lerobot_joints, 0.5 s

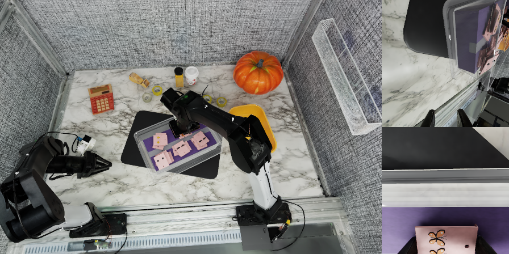R joints 41 121 100 -62 2 18, 334 -25 71, 12 5 -99, 37 -93 -1, 55. L joints 26 83 46 -73 47 25, 194 266 101, 12 -76 -64, 12 -63 77, 24. Camera -87 -25 889, 47 -3 -88, -6 -100 0
{"right_j1.pos": 41.0, "right_j2.pos": 120.9, "right_j3.pos": 100.1, "right_j4.pos": -61.8, "right_j5.pos": 2.0, "right_j6.pos": 18.4, "right_grip.pos": 59, "left_j1.pos": 26.3, "left_j2.pos": 83.5, "left_j3.pos": 46.0, "left_j4.pos": -72.8, "left_j5.pos": 47.0, "left_j6.pos": 25.5, "left_grip.pos": 26}

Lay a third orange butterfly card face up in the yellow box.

{"right_j1.pos": 40.0, "right_j2.pos": 119.8, "right_j3.pos": 113.0, "right_j4.pos": -78.4, "right_j5.pos": 4.5, "right_j6.pos": 34.6, "right_grip.pos": 54, "left_j1.pos": 26.3, "left_j2.pos": 83.5, "left_j3.pos": 46.0, "left_j4.pos": -72.8, "left_j5.pos": 47.0, "left_j6.pos": 25.5, "left_grip.pos": 27}
